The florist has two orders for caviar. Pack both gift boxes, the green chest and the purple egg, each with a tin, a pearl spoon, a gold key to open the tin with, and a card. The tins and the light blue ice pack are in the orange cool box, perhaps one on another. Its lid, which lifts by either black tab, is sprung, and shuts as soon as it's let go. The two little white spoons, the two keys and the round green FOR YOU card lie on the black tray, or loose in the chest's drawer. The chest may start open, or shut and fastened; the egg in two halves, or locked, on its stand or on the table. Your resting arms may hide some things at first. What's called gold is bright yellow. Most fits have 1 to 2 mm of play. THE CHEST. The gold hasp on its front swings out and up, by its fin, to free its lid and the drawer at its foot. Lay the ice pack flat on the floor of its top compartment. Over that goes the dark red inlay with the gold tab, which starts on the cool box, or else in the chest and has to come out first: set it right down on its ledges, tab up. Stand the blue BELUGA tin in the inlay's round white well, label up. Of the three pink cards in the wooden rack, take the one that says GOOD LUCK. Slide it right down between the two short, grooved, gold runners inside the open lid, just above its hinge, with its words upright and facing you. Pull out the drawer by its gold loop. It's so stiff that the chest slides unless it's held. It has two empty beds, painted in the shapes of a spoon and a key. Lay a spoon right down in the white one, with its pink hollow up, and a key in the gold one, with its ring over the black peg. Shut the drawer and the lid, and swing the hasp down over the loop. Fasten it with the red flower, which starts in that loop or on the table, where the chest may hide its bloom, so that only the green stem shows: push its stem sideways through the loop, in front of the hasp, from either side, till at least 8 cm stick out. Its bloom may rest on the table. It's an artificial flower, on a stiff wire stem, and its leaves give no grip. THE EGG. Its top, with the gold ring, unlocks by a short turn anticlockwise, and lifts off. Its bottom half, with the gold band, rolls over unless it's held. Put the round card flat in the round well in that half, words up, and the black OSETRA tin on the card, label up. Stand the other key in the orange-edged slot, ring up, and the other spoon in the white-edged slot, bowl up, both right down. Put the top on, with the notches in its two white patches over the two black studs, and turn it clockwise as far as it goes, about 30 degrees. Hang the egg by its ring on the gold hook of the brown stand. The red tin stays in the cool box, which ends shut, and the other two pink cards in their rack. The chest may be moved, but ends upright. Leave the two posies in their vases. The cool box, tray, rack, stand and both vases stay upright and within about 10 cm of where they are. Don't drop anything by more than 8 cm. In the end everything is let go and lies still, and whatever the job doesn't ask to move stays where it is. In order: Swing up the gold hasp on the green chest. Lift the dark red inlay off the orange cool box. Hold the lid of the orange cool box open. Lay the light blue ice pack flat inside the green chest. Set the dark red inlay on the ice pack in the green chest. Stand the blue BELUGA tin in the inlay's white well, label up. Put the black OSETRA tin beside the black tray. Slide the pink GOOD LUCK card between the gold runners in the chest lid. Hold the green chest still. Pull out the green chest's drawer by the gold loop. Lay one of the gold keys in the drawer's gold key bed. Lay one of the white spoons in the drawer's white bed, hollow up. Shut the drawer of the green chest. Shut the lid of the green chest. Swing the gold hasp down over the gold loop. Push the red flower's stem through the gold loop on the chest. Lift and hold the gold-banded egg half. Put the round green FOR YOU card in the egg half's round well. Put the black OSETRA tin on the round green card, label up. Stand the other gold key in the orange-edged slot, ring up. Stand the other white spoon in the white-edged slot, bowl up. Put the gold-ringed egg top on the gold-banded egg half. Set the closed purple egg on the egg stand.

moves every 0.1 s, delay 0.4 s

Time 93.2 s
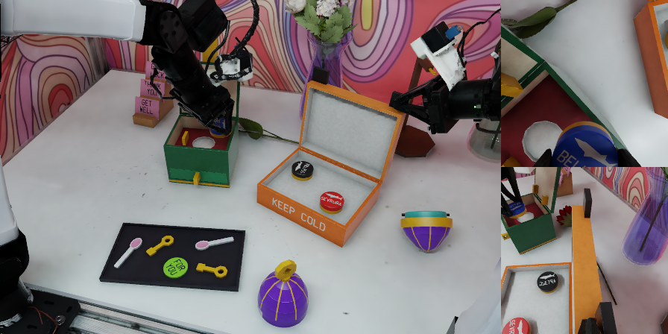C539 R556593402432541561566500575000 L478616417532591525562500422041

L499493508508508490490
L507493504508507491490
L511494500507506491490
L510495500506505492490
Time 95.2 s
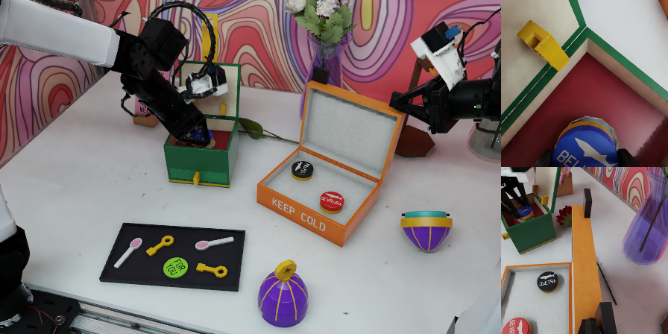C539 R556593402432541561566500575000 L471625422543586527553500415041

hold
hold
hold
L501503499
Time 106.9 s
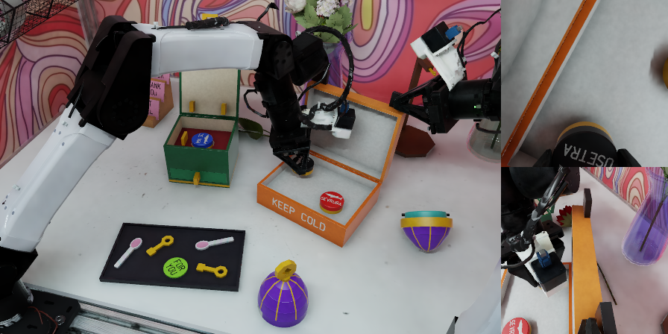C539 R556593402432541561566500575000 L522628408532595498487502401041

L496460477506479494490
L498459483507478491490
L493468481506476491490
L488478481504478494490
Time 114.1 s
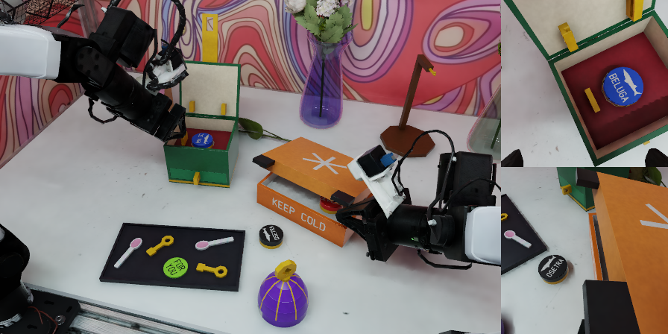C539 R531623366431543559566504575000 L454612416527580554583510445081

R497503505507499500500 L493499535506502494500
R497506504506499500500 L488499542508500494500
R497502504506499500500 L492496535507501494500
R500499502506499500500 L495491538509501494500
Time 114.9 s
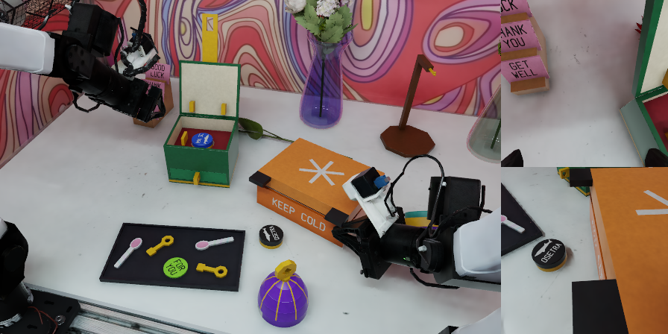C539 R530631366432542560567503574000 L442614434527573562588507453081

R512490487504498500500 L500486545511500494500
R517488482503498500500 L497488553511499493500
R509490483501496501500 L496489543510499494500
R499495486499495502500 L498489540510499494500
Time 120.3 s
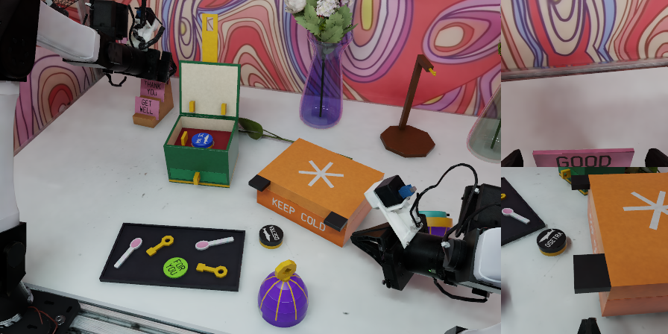C539 R537629360432540561567499575000 L440617484529554579594501465081

L499500501500500500495
L499500501500500500492
L500500500500500500492
L500500500500500500492
L500500500500500500492
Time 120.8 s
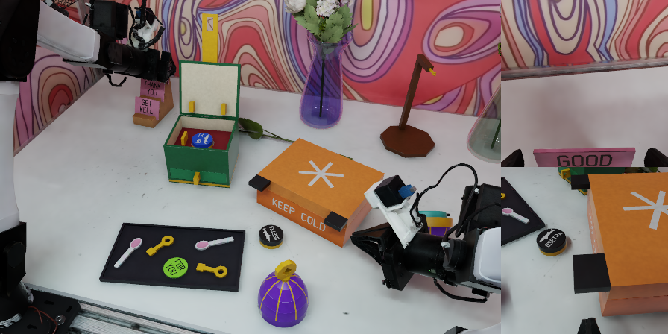C539 R537629360432540561567499575000 L440617484529555579594501466076

L500500500500500500492
L500500500500500500492
L500500500500500500492
L500500500500500500495
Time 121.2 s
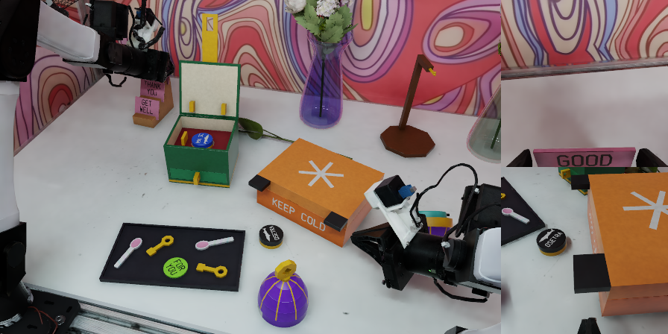C539 R537629360432540561567499575000 L440617484529555579594501466066

R494479505498498502540 L502486505499499500495
R489458510497496503540 L503472510499499500506
R486447517499494503529 L504469500499498501500
R487451519498495503506 L505466487501498500500
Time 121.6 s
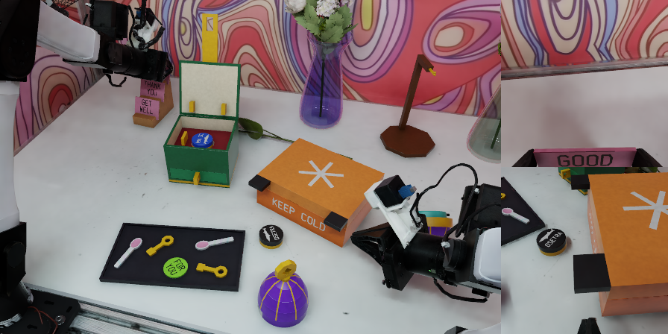C539 R536629360432540561566499575007 L440617484528555579594501466063

R487465515494496504500 L506462477503498500500
R491480509493498503500 L505462477503498499500
R488485517494496501500 L505456470504499499500
R483489525496494500500 L502449467505499499500
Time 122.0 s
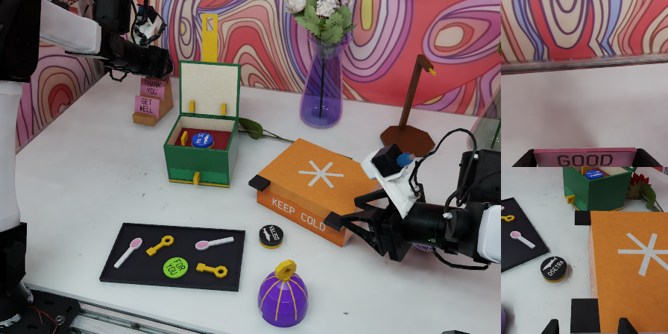C539 R532612366427537558561496579043 L439617484525561576595501468063

R478487534497492499500 L496454459502498500500
R486489527499496499500 L495467469
R485493529501496498500 L495474467
R482500531500494497500 L496480463498498500500
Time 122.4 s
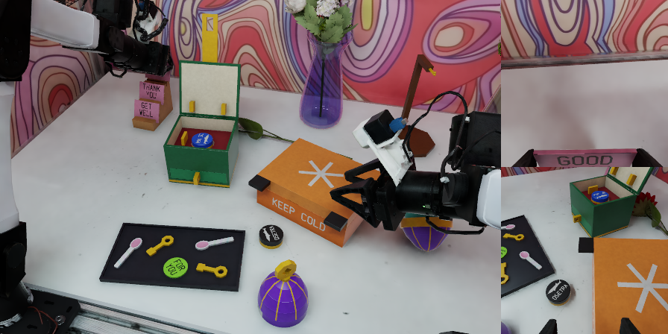C539 R527607372423539550555501584043 L441608476524560576595501469063

R476504538500492497500 L496477455497497501500
R484502531501495497500 L498476466
R484499530502494497500 L500474466501497500500
R481497532503493498500 L501479463501496499500
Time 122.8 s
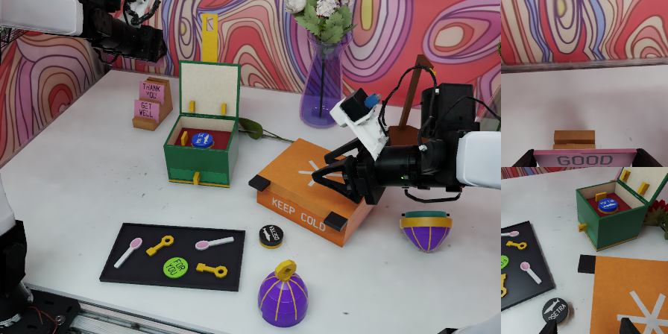C539 R521607379420541544549502587043 L439601468523560577596501470063

R474498538502490497500 L503482455500496500500
R481502526501493498500 L502483465501496500500
R481502524500493498500 L508485469503495499500
R480502525500492499500 L514493470503494498500
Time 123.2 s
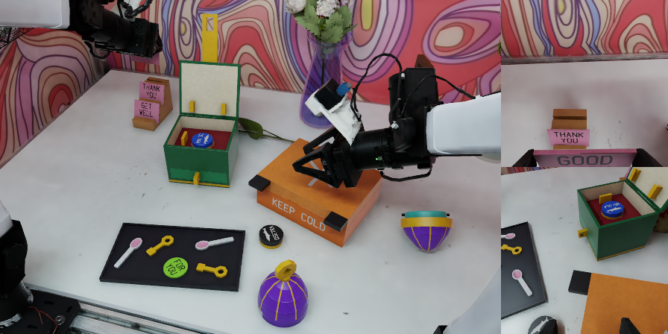C539 R514607389418543537542502591044 L440594459521560577596501473063

R473500534500490499500 L521498465503494498500
R480502524500492499500 L515494474504495498500
R480504520500492500500 L515493481506494497500
R480506519499491501500 L520497485508493497500
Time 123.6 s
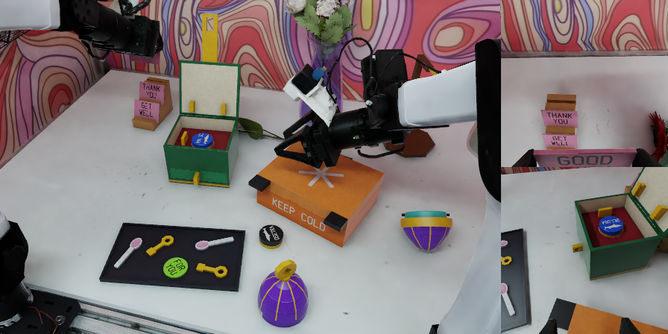C539 R507607398416544531535501594044 L444590449519559578597501475063

R474506527500490501500 L526503483508492497500
R480507518499491502500 L521501487507494497500
R482508514499491502500 L519502494507493496500
R483507513499491502500 L520507499507492496500
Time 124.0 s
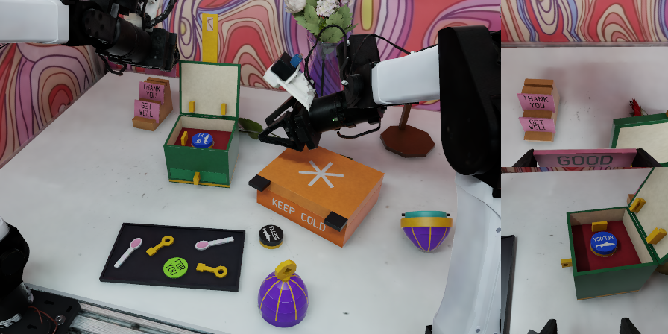C539 R500607407414545525528500596044 L452592441518558579597501477063

R482507517500491502500 L523514498505493498500
R486507509499493502500 L525515497504495499500
R492507500498495502500 L518510501505494498500
R497504497498497502500 L513504504506493498500
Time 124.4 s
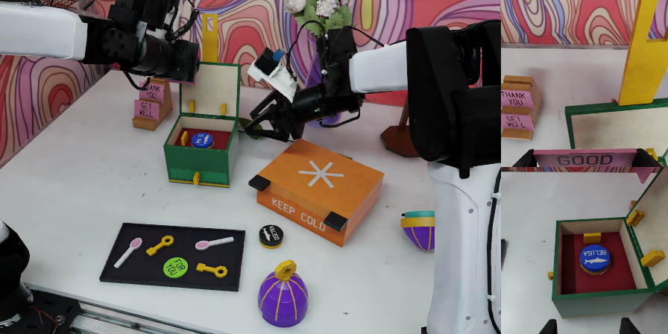C539 R493609416413545519521498598044 L464595437517554583598500480063

R498503498498497502500 L511500505506494498500
R498503498499497502500 L507495504505495498500
R498502498499497502500 L502493506505497497500
R499502500499498502500 L500492507505497497500
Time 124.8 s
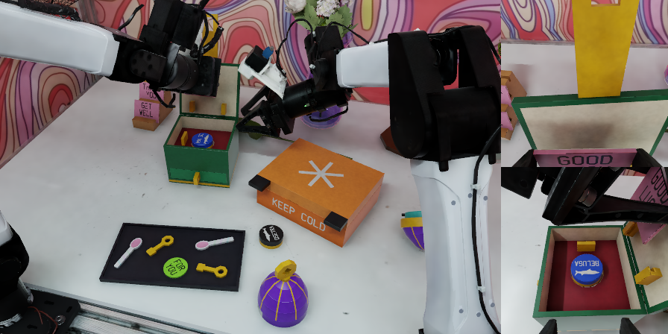C539 R491610417412545517518498598044 L471601436514553583598502482063

R499502501 L499495508504498497500
L499500507503498499500
L499502506
L498502505
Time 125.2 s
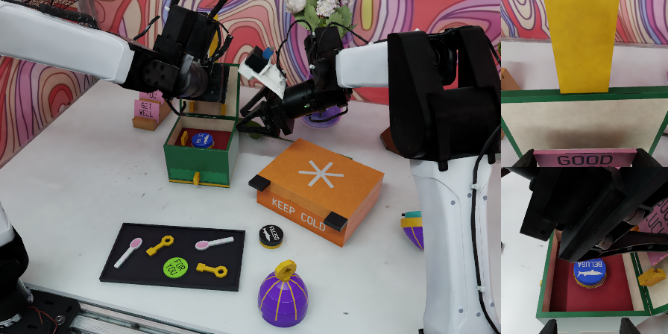C539 R491611417411544514516500599044 L473602437513551585599501484063

L497499504
L496498503
L495498503
L495499502
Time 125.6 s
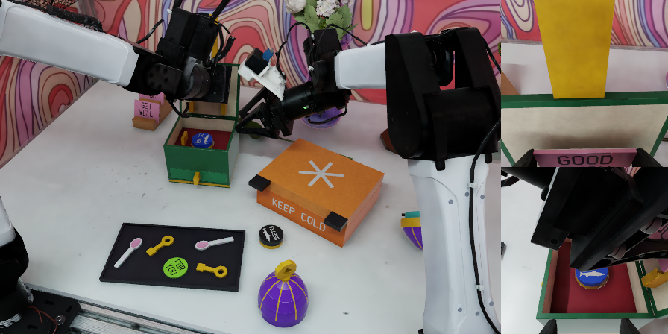C539 R490611417411543514515500599044 L474604438513551585599501484063

L495499502
L495500502
L495500502
L495501501
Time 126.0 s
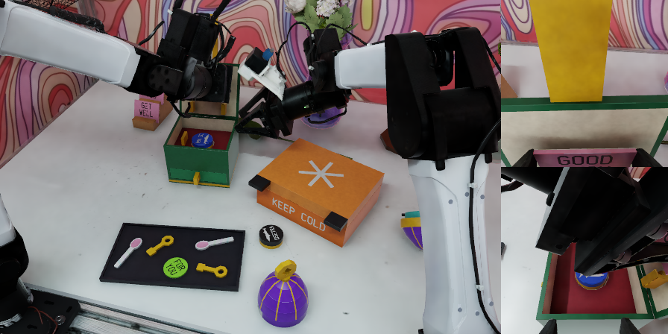C539 R490611417411543514515500599044 L474603438514550585599500484063

L496502500
L498501499
hold
hold
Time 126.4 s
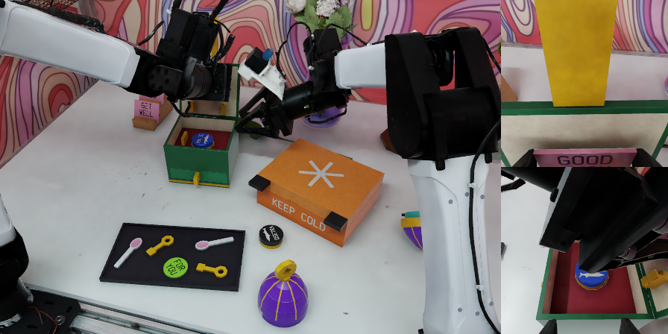C539 R490611417411543514515500599044 L473603439513549586599500485063

hold
L500499499
L500500499499500499500
L501500498
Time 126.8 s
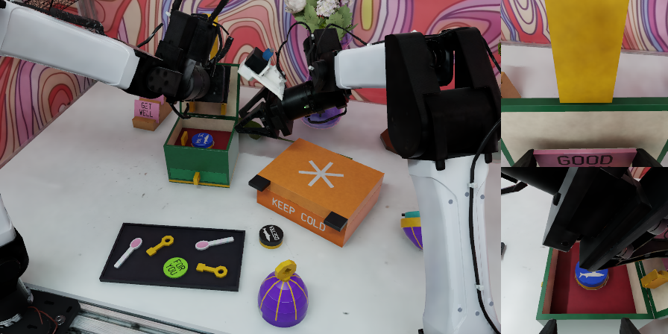C539 R490611417411543514515500599044 L473604439512550586599501486063

L502500497
L502503496
L502506495499501499500
L501506497
L500503499
L501503499
L501504500
L501504501
L501504502
L503505499
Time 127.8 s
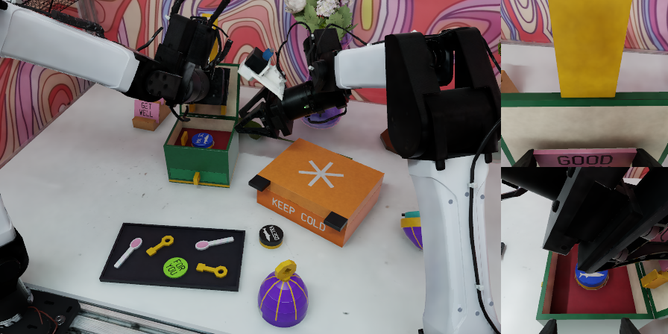C539 R490611417411543514515500599044 L473605439512549586599500486063

L505507495
L505510494
L505512493
L503513494
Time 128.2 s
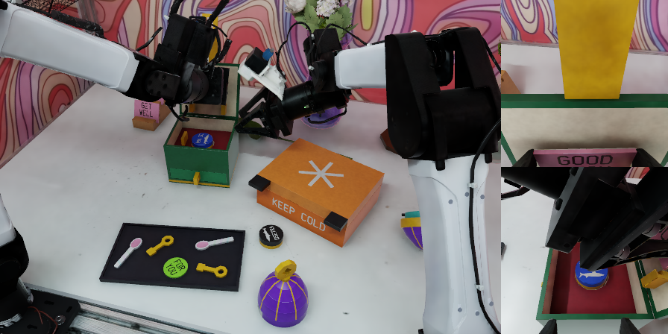C539 R490611417411543514515500599044 L472605439512549586599500486063

L502516493
L502519491497501502500
L502521490496502502500
L502521490495502503500
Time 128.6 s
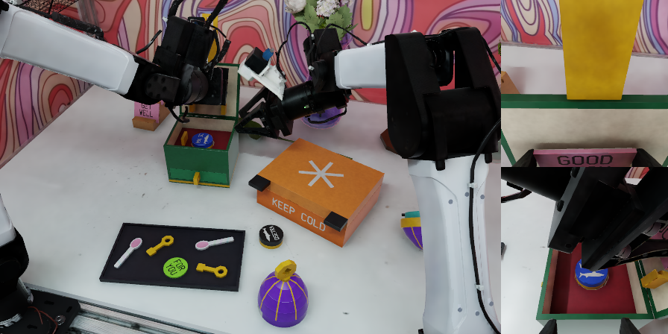C539 R490611417411543514515500599044 L472605439512547587599499487063

L500500500500500500500
hold
hold
L503501498
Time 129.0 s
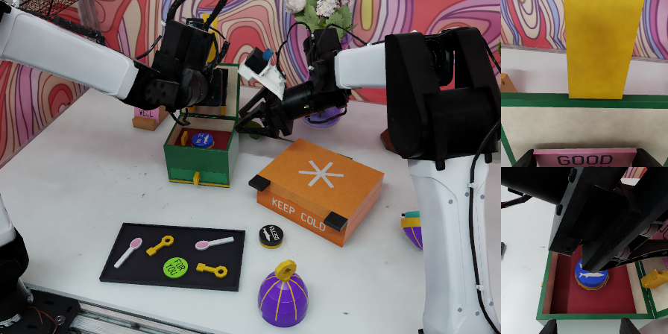C539 R490611417411543514515500599044 L472604439512544589599498487063

L505498495496502501500
L508495492492504502500
L507496492493503502500
L505496493495503501500
L505497494497502499500
L505496495498502499500
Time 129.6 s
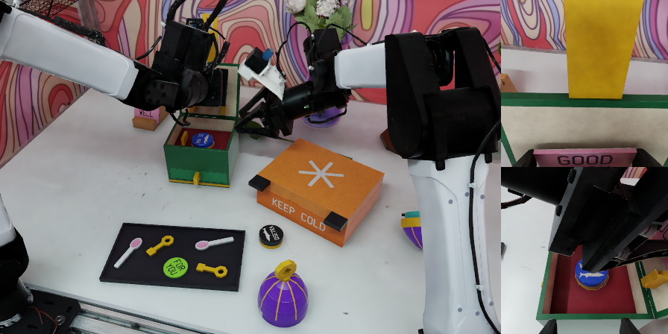C539 R490611417411543514515500599044 L472605439512546588599500487063

L505496495498502499500
L505496495498502499500
L505496495498502498500
L504496497
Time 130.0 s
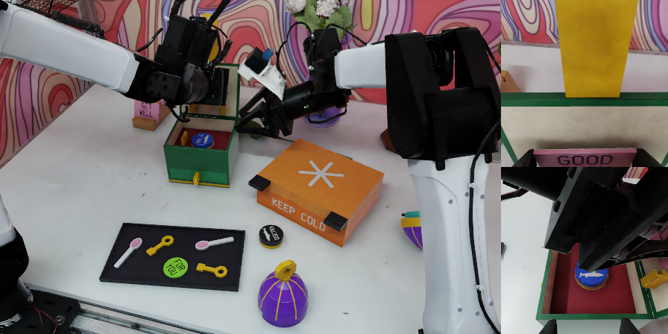C539 R490611417411543514515500599044 L472605439511549587599501487063

L503497499
L502497500
L501497500
L501497501
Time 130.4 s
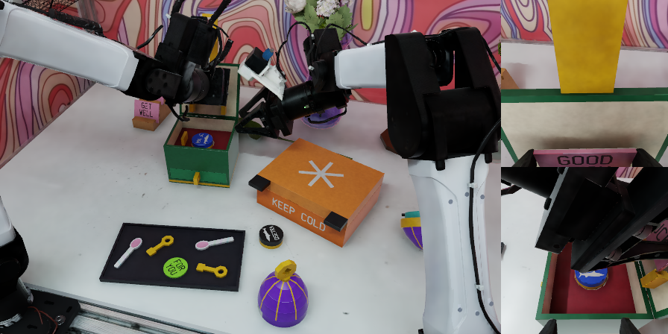C539 R490611417411544514515500599044 L473604437512551585599501485063

L501498501
L500498501
L500498501
L500498501
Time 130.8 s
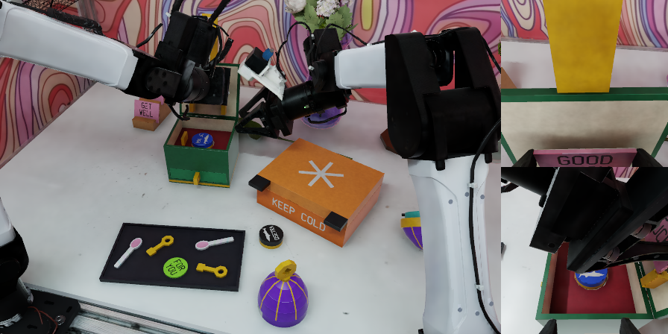C539 R490611417411544514515500599044 L473604437513551585599500485063

L500498501
L500498501
L500498501
hold
hold
L500498501
L500498501
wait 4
L498500502499499501500
L497501503497498501500
L497501504496498502500
L495505504494498503500
L495511502494498504500
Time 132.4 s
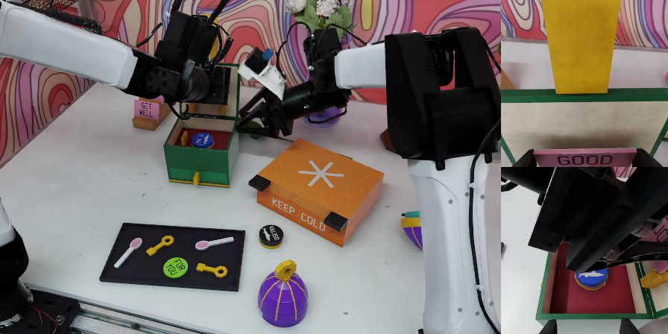C539 R490611417411544514515500599044 L473604437514551585599499485063

L495516500494499504500
L494519499494499504500
L494519499494499504500
L495518500495499503500
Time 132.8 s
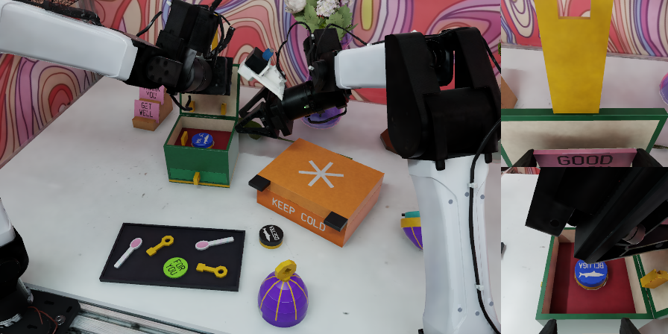C539 R490611417411544514515500599044 L475599439514550585599498485063

L495517500495499503500
L496516501496499503500
L497514501497500502500
L498510501
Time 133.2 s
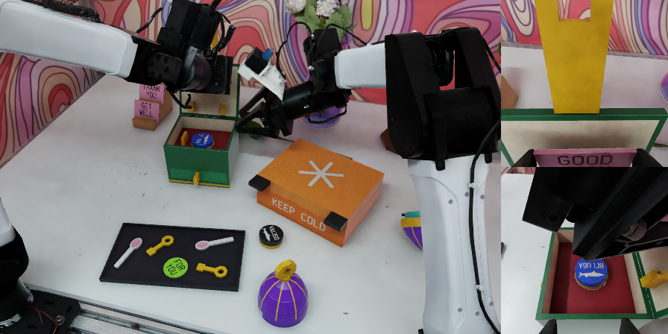C539 R490611417411544514515500599044 L474600438513552585599499485063

L499504500
L499503499
L500503499
L499502499
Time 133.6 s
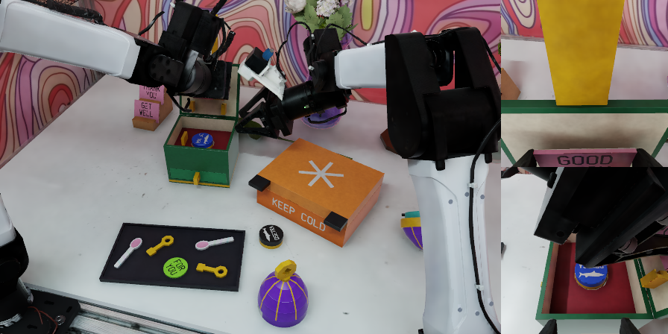C539 R490611417411544514515500599044 L473603438512554583599500486063

L499502499
hold
hold
hold
hold
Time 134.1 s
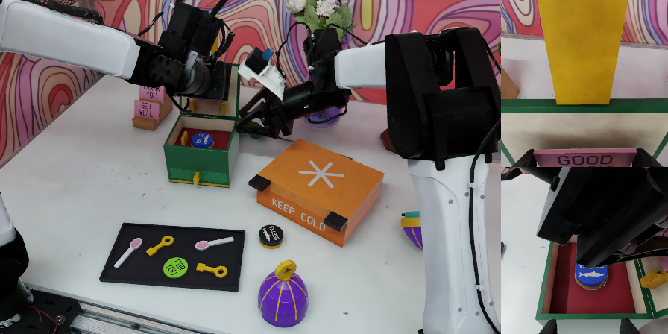C539 R490611417411544514515500599044 L473604438512555583599500486063

hold
hold
hold
hold
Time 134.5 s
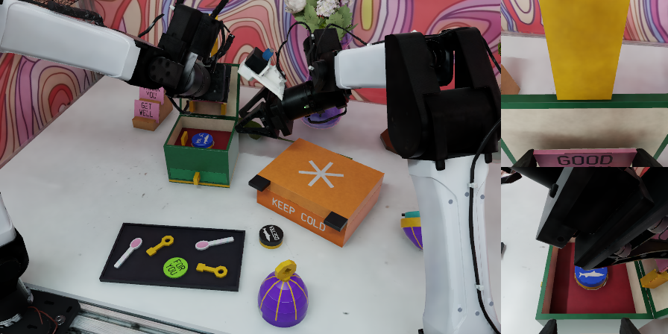C539 R490611417411544514515500599044 L473604438512555583599500486063

L501500499
L502501497
L502503497
L502503497
L501503499
L500502500
L500501501
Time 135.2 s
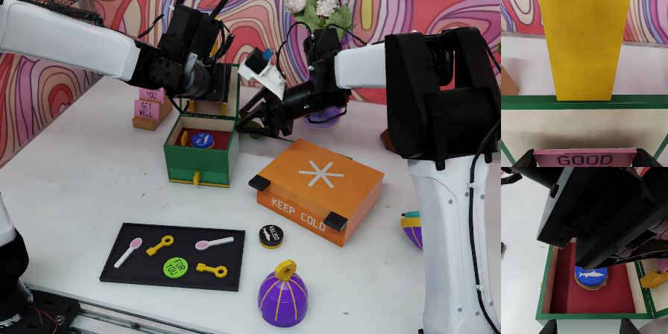C539 R490611417411544514515500599044 L473605438512555583599500486063

hold
L502502499
L502504497
L502507496
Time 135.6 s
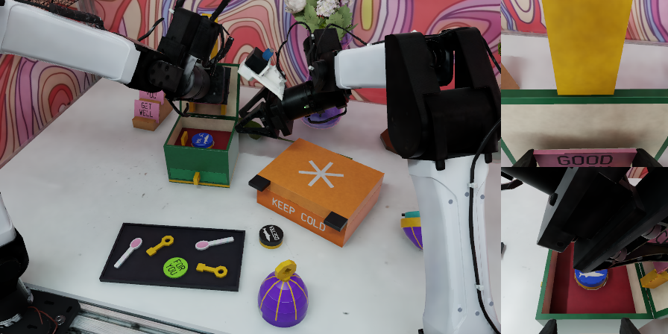C539 R490611417411544514515500599044 L473605438512555583599500486063

L502508496
L502506497
L502508496
L501510495
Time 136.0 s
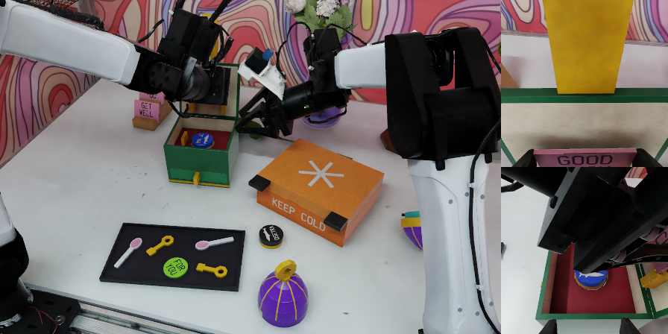C539 R490611417411544514515500599044 L473606438512555583599500486063

L501510495
L500507497
L500505498
L501504498
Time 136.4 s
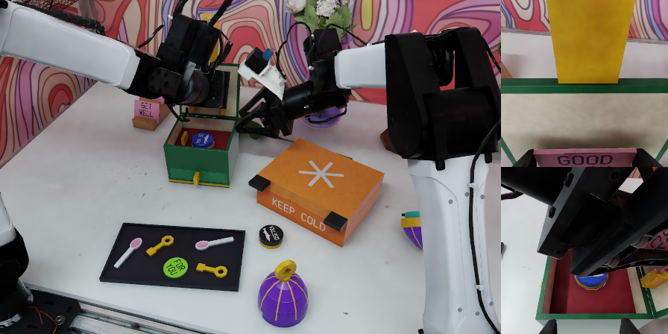C539 R490611417411544514515500599044 L473608437513554583599500485063

L501504498
L500504498
L501504498
L500504498
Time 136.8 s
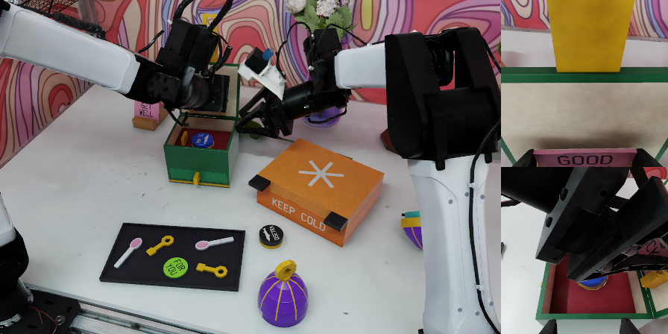C539 R490611417411544514515500599044 L473609437513554583599499485063

L500503498
L500503499
L500503499
L500503499
L500503499
L500503499
L500503499
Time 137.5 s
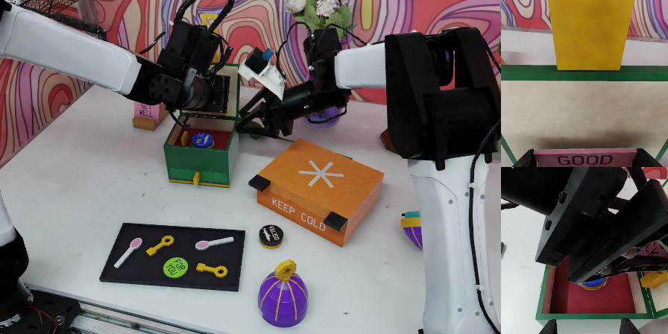C539 R490611417411544514515500599044 L473609437511554584599500487063

L500503499
L500503499
L500503499
L500503499
L500503499
L500503499
L500503499
L500503499
L500503499
L500503499
L500503499
L500503499498500501514
L499503498498500501511
L498493494499500501506
L498478490
L498470486
L497463483
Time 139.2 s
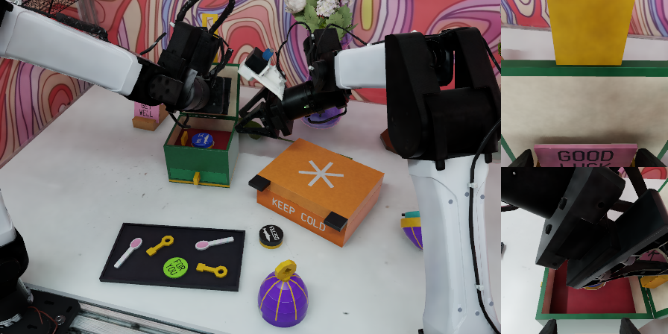C539 R490611417411544514515500599044 L472611436510556582599501487074

L492464477503499498500
L487464473506497495500
L484473468508496494500
L482486465507496495500
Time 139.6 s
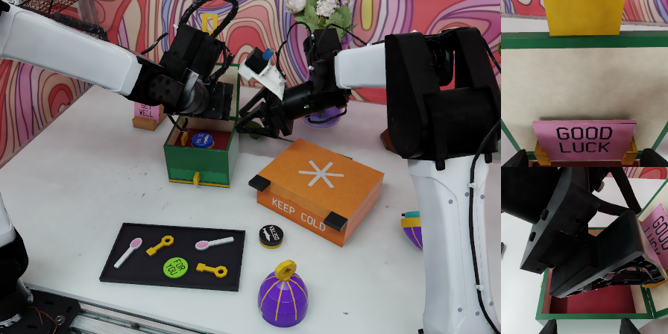C539 R490611417411544514515500599044 L472611430510561579599504484074

L484491470507495495500
L486493472508495495500
L488493473509495494500
L490493475509495493500
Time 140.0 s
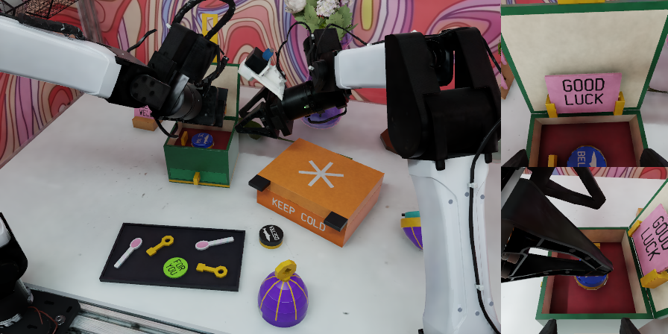C539 R490611417411544514515500599044 L469610419512560579598503483074

L494496478509495492495
L497499481510494491495
L498501483510494490492
L501503489509494490492
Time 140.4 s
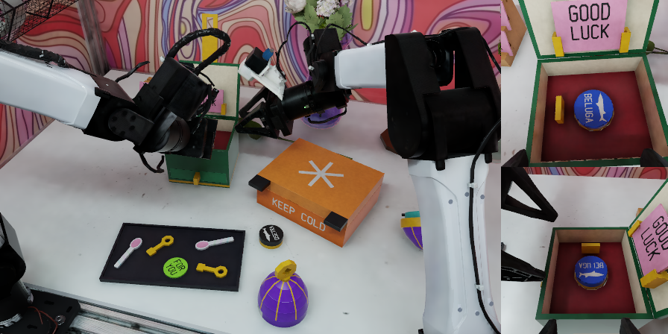C539 R490611417411544514515500599044 L465618405510561578598506482073

L504503497508494490492
L507503502508495491492
L507502503507496492492
L506494504507496492492
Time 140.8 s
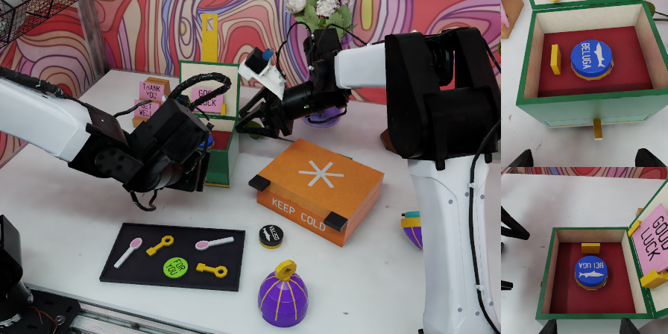C539 R490611417411544514515500599044 L464625397511560579598507482064

L507491508507496492492
L507491511507496492492
L506493511506496494492
L505493511506497494492
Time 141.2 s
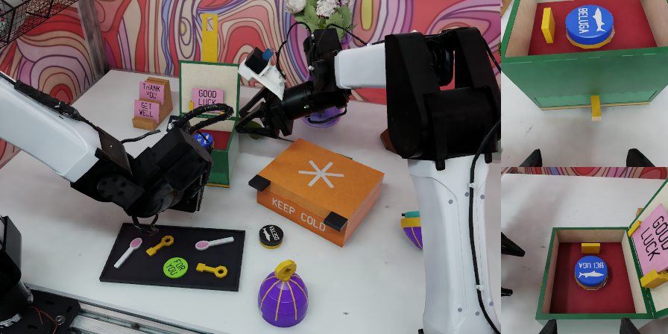C539 R490611417411544514515500599044 L464632395510560579598506483053

L506491511506497494492
L506492510506497494492
L505493510505497495492
L504491510505497495493
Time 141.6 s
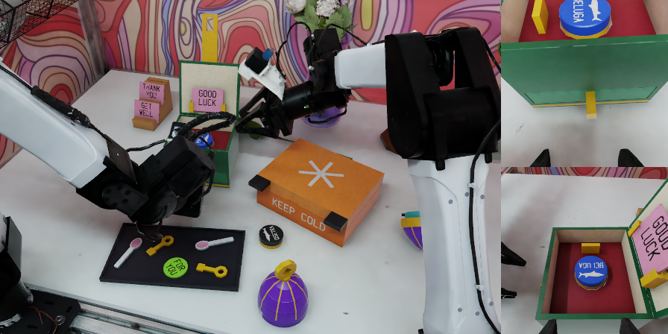C539 R490611417411544514515500599044 L465634395510560580598505483041

L503488510506497495500
L503487510506497495500
L502486509505498495500
L502486509505497495500
